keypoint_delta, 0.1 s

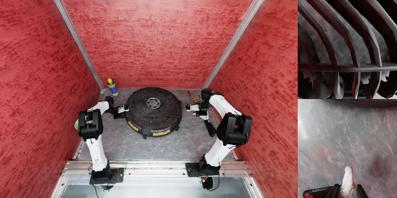R 405 692 412, 0 100 7, 19 -6 98, 20. L -226 783 443, 49 86 13, 26 -1 -96, 27. Camera 797, 1 77 63, 100 -1 0

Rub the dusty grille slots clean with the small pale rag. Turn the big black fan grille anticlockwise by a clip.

R500502500502499518495502478 L500493498493502518498504484
